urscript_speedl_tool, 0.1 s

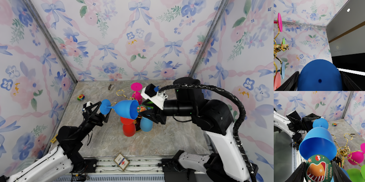R 22 412 246, -85 46 25, 28 2 96, 48. L -167 495 308, 67 -43 61, -42 -89 -17, 74. Camera 879, -1 77 64, 100 1 0

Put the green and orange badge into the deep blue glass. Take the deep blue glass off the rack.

speedl(in_tool([-0.006, 0.010, 0.017, 0.02, -0.07, 0.02]), a=5) # right
rq_move(156) # right
speedl(in_tool([-0.001, 0.010, 0.001, -0.02, -0.01, 0.01]), a=5) # left
rq_move(87) # left
